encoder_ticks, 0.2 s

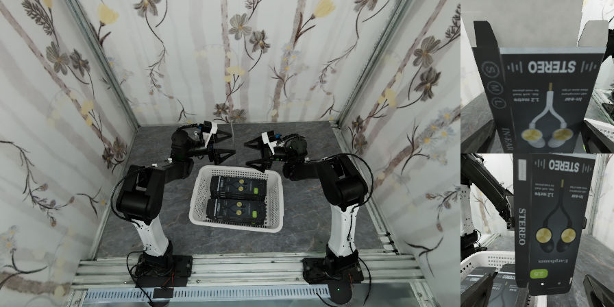R joints 19 118 61 75 -73 20, 367 -2 210, -6 100 8, 100 6 -5, 94. L joints -10 102 55 59 68 -17, 379 67 257, 16 -98 6, -98 -16 10, 90. Camera -155 44 883, 61 3 -79, 2 -100 -2
2266,3394,2744,2899,1215,2274,94,1929,3214,2671,2724,2819,1858,90

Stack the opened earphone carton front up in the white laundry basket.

2254,3426,2760,2945,1203,2299,95,1923,3231,2680,2813,2847,1824,87
